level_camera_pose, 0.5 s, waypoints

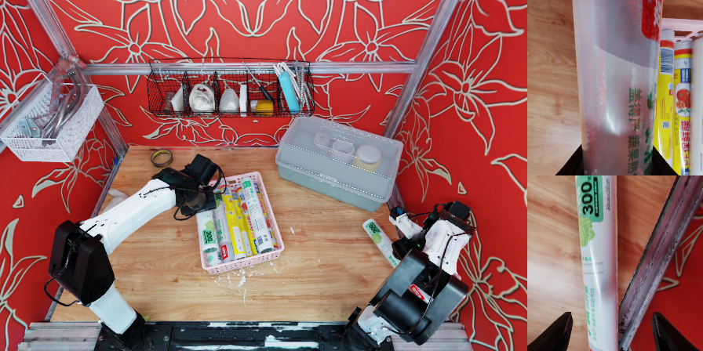R 429 774 360, 5 96 28, 91 -16 38, 70. L -199 729 488, -2 92 39, 97 -8 25, 48. Camera 874, 0 77 64, 100 1 0
R607694340505596528591484538070 L450682372498592539597492525048

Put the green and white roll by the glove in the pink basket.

R607713340502596528591487539070 L459701368497597525597496525033
